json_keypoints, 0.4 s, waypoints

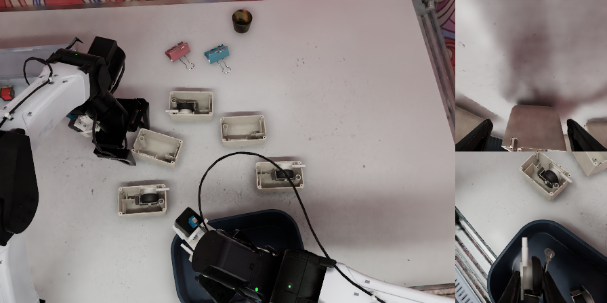R 123 5 115, 26 49 -83, 77 -63 -13, 21. L 366 152 34, -14 -34 -93, 97 -26 -5, 77. Camera 10 -15 878, 38 -2 -93, 1 -100 2
{"right": {"points": [91.4, -53.0, 215.0, 106.9, 18.2, 117.5, 138.5, -7.6, 112.3]}, "left": {"points": [383.1, 192.4, 145.2, 413.2, 139.5, 30.9, 319.2, 164.4, 36.1]}}

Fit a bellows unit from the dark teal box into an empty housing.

{"right": {"points": [186.6, 8.9, 226.3, 195.1, 72.9, 123.9, 222.6, 58.7, 122.0]}, "left": {"points": [393.4, 219.0, 135.1, 419.4, 138.5, 36.9, 325.7, 167.2, 37.5]}}
